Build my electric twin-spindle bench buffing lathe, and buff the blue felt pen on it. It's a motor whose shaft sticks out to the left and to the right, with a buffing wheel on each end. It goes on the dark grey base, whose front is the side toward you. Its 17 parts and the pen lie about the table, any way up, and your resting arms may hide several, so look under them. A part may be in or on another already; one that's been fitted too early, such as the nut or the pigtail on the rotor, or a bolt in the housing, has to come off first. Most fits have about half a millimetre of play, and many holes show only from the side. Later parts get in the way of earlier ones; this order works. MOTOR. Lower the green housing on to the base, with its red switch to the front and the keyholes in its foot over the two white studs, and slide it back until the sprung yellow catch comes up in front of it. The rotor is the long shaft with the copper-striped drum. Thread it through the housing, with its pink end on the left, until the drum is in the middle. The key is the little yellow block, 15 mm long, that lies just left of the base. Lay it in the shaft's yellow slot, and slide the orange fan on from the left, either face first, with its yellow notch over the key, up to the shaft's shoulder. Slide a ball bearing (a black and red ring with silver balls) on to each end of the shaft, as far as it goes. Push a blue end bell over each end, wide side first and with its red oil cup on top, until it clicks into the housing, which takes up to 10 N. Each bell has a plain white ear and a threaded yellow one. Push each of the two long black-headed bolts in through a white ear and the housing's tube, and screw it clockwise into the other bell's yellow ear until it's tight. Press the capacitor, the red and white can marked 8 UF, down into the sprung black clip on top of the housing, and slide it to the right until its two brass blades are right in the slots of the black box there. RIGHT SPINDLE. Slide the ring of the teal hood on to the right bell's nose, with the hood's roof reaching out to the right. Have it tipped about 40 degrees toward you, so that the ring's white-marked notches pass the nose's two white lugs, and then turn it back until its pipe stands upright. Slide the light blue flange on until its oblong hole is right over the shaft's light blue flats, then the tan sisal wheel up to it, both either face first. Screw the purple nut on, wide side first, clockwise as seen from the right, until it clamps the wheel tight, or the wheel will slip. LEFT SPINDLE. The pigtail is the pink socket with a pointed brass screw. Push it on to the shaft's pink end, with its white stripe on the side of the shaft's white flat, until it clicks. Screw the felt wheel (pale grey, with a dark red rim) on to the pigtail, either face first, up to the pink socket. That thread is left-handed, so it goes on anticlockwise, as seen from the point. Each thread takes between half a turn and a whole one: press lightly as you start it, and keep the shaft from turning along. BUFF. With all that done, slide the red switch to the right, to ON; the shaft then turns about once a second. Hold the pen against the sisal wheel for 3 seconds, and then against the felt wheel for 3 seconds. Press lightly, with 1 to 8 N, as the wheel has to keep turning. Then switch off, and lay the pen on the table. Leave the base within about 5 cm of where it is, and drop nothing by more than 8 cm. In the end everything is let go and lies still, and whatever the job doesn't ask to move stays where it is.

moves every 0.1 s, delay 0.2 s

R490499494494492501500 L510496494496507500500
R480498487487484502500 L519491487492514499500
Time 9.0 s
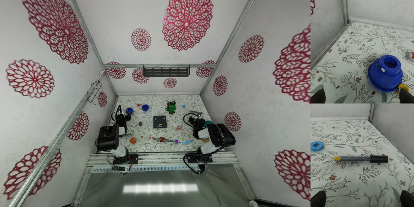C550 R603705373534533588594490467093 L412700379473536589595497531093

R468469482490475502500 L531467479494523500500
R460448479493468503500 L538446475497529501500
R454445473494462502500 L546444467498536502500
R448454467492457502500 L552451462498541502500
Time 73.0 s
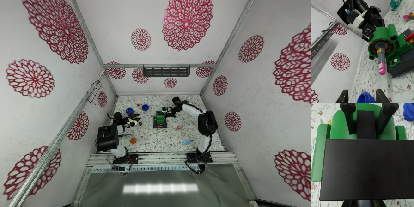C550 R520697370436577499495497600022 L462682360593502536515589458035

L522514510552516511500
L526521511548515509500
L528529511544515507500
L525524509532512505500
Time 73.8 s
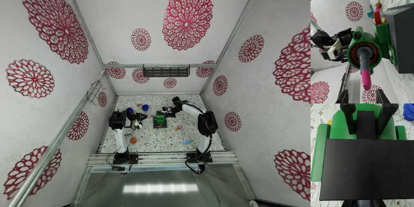C550 R520697370436577499495497600022 L476693368600499507499594533035

L502507500495500501500
L502506500495500501500
L502504500495500500500
L502501500496500500500
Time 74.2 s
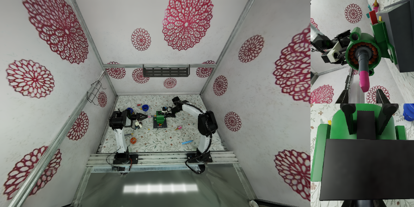C550 R520697370436577499495497600022 L476695368600499506499594534035

L502498500
L501497501
L500497501
hold
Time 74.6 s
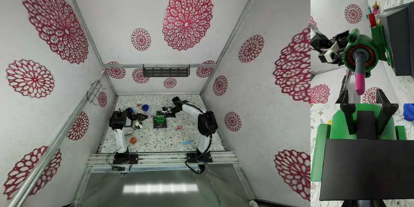C550 R520697370436577499495497600022 L476696368600499506499595531035

hold
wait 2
L507499503
L514498506500498500500
L520497506
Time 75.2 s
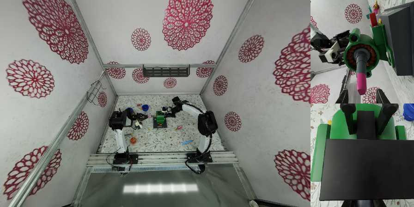C550 R520697370436577499495497600022 L477696368600499506499595530035

L522497506501500500500
L519498506
L516499506
L513502504
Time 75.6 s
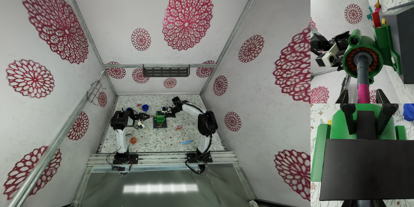C550 R520697370436577499495497600022 L484694369600500505499595531035

L511503502
L507503502
L503503503
L500503503
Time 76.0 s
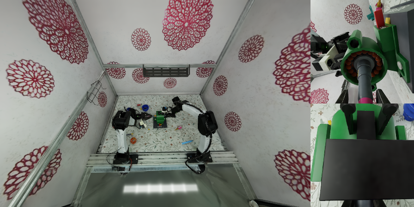C550 R520697370436577499495497600022 L488694369600500505499595531035

L500503502
L500503502
L500503502
L500503501
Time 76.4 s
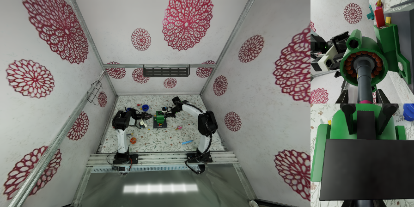C550 R520697370436577499495497600022 L488694369600500506498595531035

L500504501
L500504501
L500504500
hold
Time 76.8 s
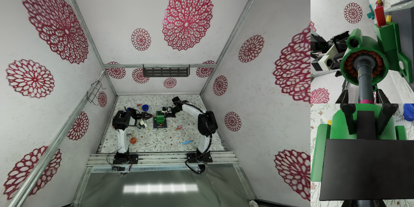C550 R520697370436577499495497600022 L488694369600500506499595532035

hold
hold
L500501500500501500465
L500501500500501500465
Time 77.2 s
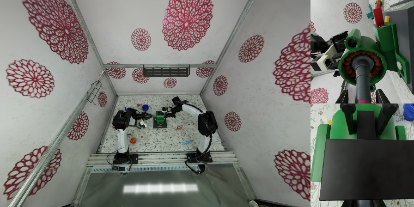C550 R520697370436577499495497600022 L488694369600500506499595531035

L500500500500501500484
L500500499500501500484
L500500499500501500484
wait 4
R500500500500499500523
R501500500500499500523
R501500500500499500519
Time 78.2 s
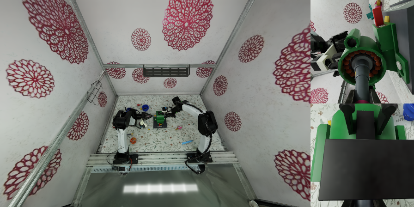C550 R520697370436576499495497600024 L488695370600500506499595531018

R502501500
R502502500
R502502500
R503503498
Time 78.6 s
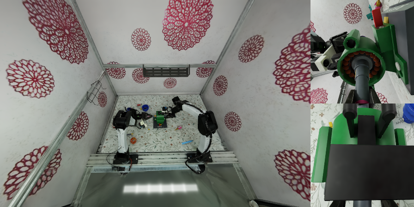C550 R520696370435576499494496600043 L488695369600500505499595531018

R503504496498499498500
R511495496499498499500
R518485497501497500500
R534470497507495503500
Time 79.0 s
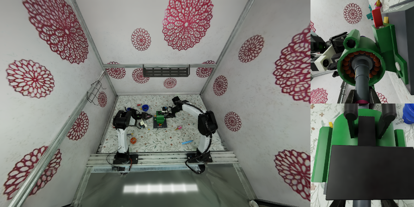C550 R520696370435576498492496600043 L488695369600500505499595531018

R548458497513494507500
R561448496521493510500
R564445494527492513500
R557460489530490514500
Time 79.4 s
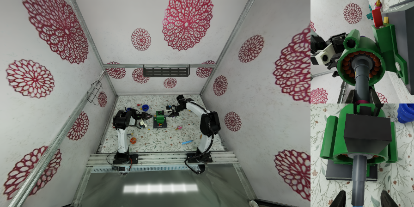C550 R533686373431572505490484598043 L488695369600500505499595531018

R547474488531489515500
R535490489533489515500
R529496494536490516500
R517502499537492515500
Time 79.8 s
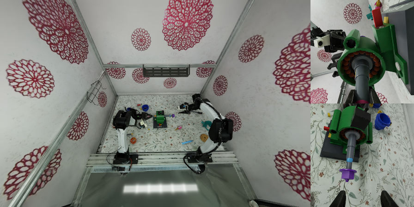C550 R552676372421558520490456589043 L488695369600500505499595531018

R508504504537493514500
R491514501535493513500
R479522498533492512500
R476526494527492510500
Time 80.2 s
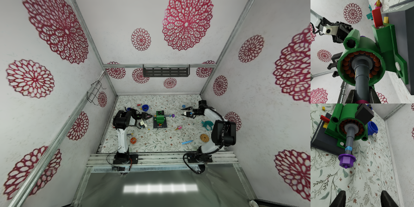C550 R557683371413538530494431572043 L488695369600500505499595531018

R475524495523493508500
R485512501517496505500
R493503502511498503500
R498492504508500502500
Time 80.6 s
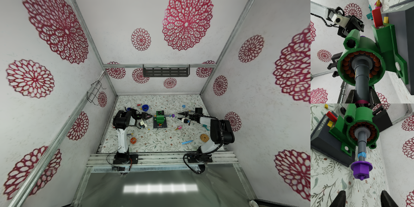C550 R550695368408525529496418558043 L488695369600500505499595531018

R498494501504500502500
R499498499
R499501497
R499503496
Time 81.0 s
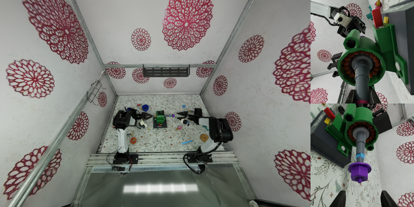C550 R550692370407521531497414550043 L488695369600500505499595531018

R499503497
R499502498
hold
hold
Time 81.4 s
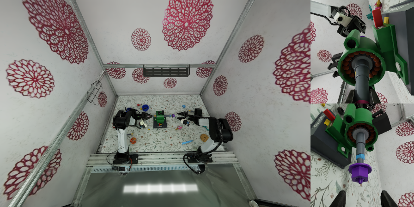C550 R549693369407521531498414552043 L488695369600500505499595531018

hold
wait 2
R492502504503500500500
R484503507506501500500
R481506508506501500500
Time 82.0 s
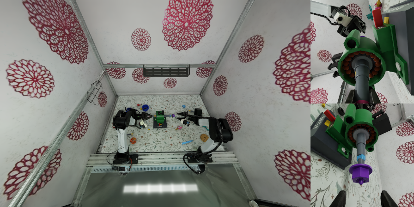C550 R549693369407520530498414551043 L488695369600500505499595531018

R483507511505502499500
R489503513505503499500
R491502512504503499500
R496501511503504499500
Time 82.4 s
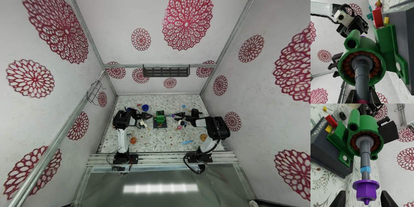C550 R541695368406518527497413548043 L488695369600500505499595531018

R500501510502504499500
R502501509502504498500
R503502508501504498500
R503502508501504498500
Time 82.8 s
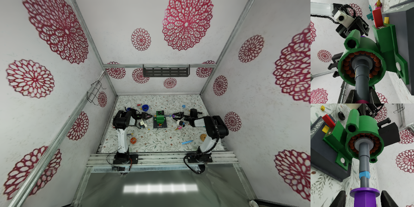C550 R540695369405518528497412547043 L488695369600500505499595531018

R502502508501504498500
R502501507501503499500
R502501505
R501500504
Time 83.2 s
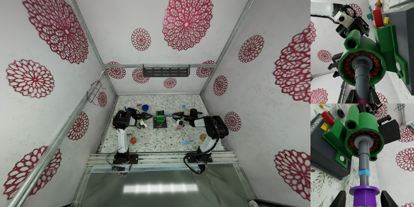C550 R540695370406519530497412547043 L488695369600500505499595531018

R501499503
R500498502
R500498502
R500498501
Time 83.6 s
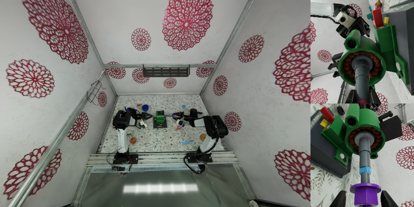C550 R540696370407519531497412547043 L488695369600500505499595531018

hold
hold
hold
R500499500500500500460
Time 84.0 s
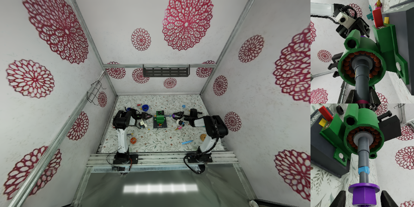C550 R540695371407519531498411546043 L488695369600500505499595531018

R500499500500500500460
R500499500500500500475
R500500500500500500475
R500500500500500500475
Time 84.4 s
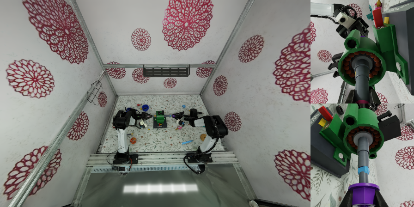C550 R540695371407519531498411546025 L488695369600500505499595531018

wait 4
R500500501 L500501500478500500490
R501500502 L500501500457500499490
R501500502 L500501500438500498490
L500502499428501498490
R501501500 L500502499423501498490
L501502499421501497490
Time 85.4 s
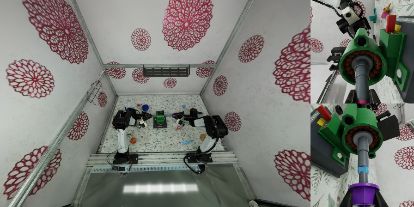C550 R540695371407518531498411546025 L488695370600500505501599488018

L501501499419501497490
R501502499 L501500499419501497490
R501502499 L501500499421501497490
R501501499 L501500499421501497490
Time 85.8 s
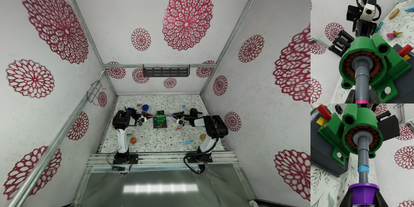C550 R541695372407519531498411546025 L488695370600500505504563423018

L501500500422500497490
R501501498 L501500500423500497490
L501500500423500497490
L501500500423500498490
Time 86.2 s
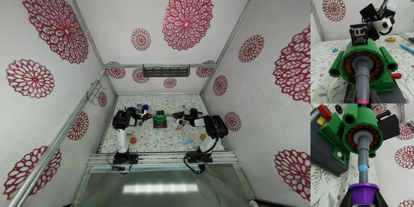C550 R541695372407519531498411546025 L488695369600500504504492400018

L501500501423500498490
R501500500 L501499501423500498490
L501499501422500497490
R501499500 L501499501422499498490
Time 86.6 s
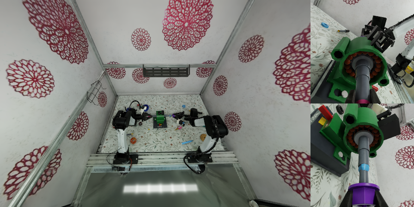C550 R541695371407519531498412547025 L488695369600500504503426433018

R501499501 L501499502423499498490
R502500501 L501500502423499498490
R502500501 L501500502444499498490
L501500502465499499490
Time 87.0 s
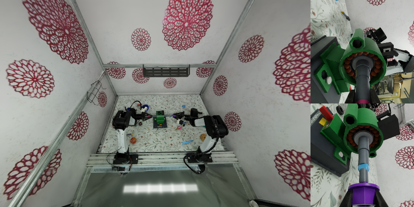C550 R541695371407518530498412547025 L488695369600500503500400501018

L501500502483499499490
L501501502492499500490
L501501502497499500490
L501501502
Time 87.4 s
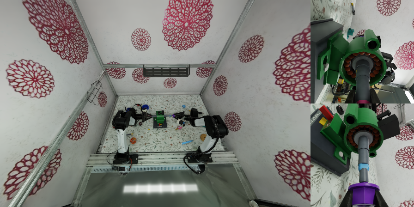C550 R542695371407518530498411546025 L488695369600500504499405531018

L501501502
L501501502
L501501502
L501501502
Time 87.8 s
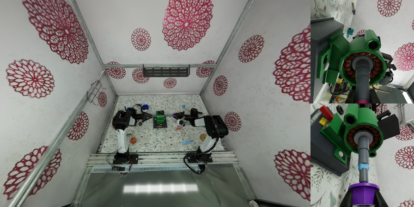C550 R542695371407518530498411546025 L488695369600500504499405532018

hold
L501501501501499500514
L501501501501499500511
L500501501501499500510
hold
L498502500
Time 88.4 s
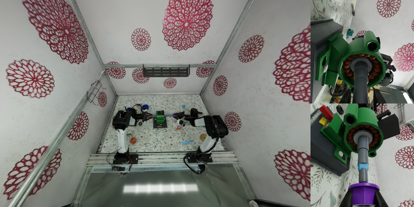C550 R542695371407519531498411546025 L489695369600500505498405531028

L498502500
L499502499
L499502499
L499502499520501501500
L499502499542501502500
L499501499559500502500
L499502499568500502500
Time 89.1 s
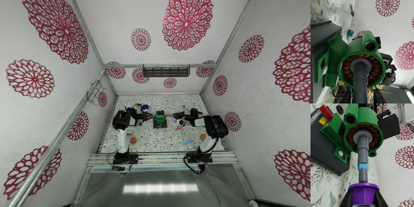C550 R542695371407519531498411546025 L489694369600500505499401515028

L499501499572500503500
L499503499575500503500
L499504499576500503500
L499504499576500503500
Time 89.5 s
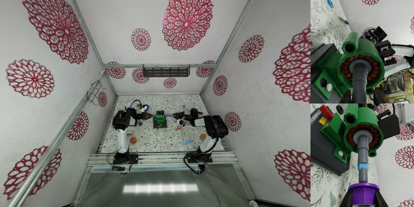C550 R542695371407519531498411546025 L489694369600500505502414450028

L499504499576500503500
L499504499577500503500
L499504499577500503500
L499504499577500503500
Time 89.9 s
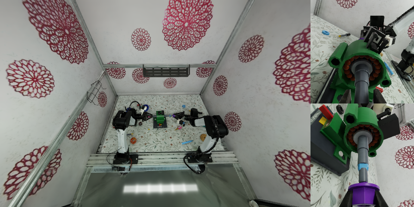C550 R542695371407519531498411546025 L489694369600500505504470405028

L500504499577500503500
L499504499577500503500
L499504499576500503500
L499505499576500503500
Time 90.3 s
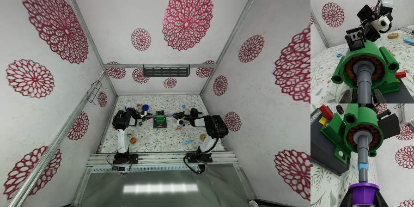C550 R542695371407519531498411546025 L489694369600500505504545411028

L499505499575500503500
L499505499575500503500
L499506500575500503500
L499506501575499503500
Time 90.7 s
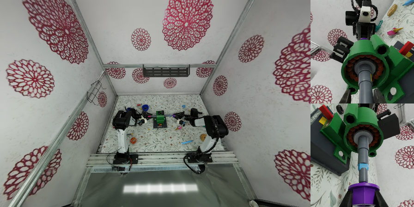C550 R542695371407519531498411546025 L489693369600499504502594467028

L499506501552499502500
L499505502530499502500
L499505502513499501500
L499505502504499501500
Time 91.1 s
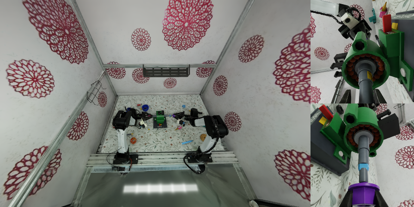C550 R542695371407519531498411546025 L489693368600499503500596528028

L499504502
L499504502497499500500
L499503502496499500500
L499502501496499500500
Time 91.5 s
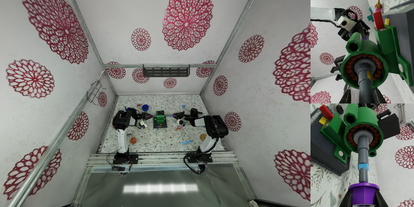C550 R542695371407519531498411546025 L489694369600500504499594535028

L500503500496500500500
L499503500496500500500
L500503500496500500500
L500503500
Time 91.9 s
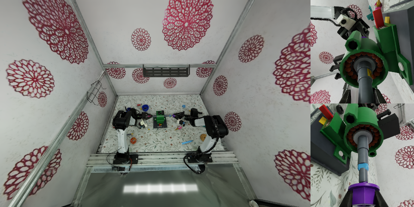C550 R542695371407519531498411546025 L489694369600500504499594533028

L500502499
hold
hold
hold
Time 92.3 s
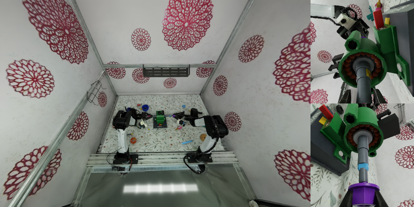C550 R542695371407519531498411546025 L488694369600500504499595531028

L500500500500500500472
L500501500500500500472
L500500500501500500483
L500500500501500500483
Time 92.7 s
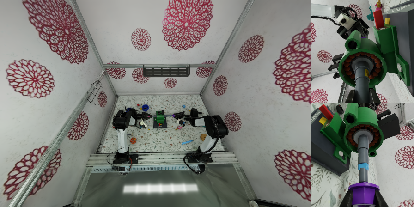C550 R542695371407519531498411546025 L488695369600500504499595531018

L500500500501500500483
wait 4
R500499501 L500500499479500499490
R501500503 L500500499458500499490
R501500503 L500500499440500498490
R501500502 L500500499430500498490
R501499502 L500500499424500498490
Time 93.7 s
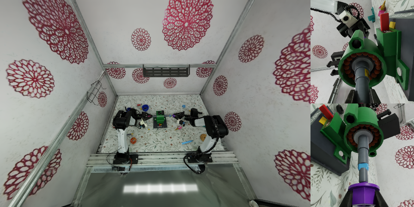C550 R542695371407519531498411546025 L488695369600500505500600504018

R501499502 L500500499421501497490
R501499502 L500499499420501497490
R501499502 L500498499420501497490
R502499502 L500498499422501497490
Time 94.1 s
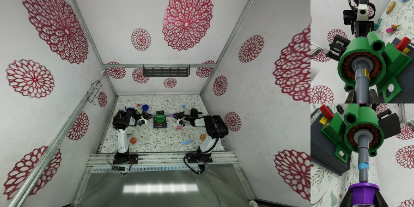C550 R542696371407519531497412547025 L488695369600500505503577437018

R502499502 L500498499422501497490
R502499502 L500498499423501497490
R502499501 L501497499423501497490
R502499501 L500497498424501497490
